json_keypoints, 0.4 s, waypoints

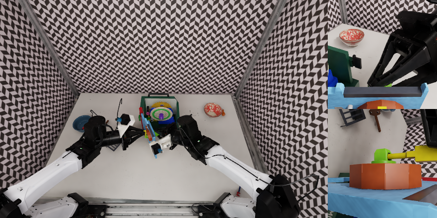R 286 -27 225, 48 76 -45, 46 21 86, 20. L 263 42 264, 34 -91 -22, -93 -36 6, 6. Camera -109 -52 870, 64 0 -77, 0 -100 0
{"right": {"points": [228.7, -117.5, 278.6, 276.7, -30.9, 207.9, 295.2, -22.4, 242.1]}, "left": {"points": [221.4, 151.1, 290.6, 250.7, 36.9, 264.8, 274.5, 46.2, 263.2]}}

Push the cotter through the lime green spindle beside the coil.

{"right": {"points": [227.7, -116.7, 278.8, 280.7, -28.3, 216.5, 290.0, -24.1, 233.7]}, "left": {"points": [221.2, 150.8, 281.5, 253.3, 37.9, 254.7, 271.9, 45.2, 253.4]}}
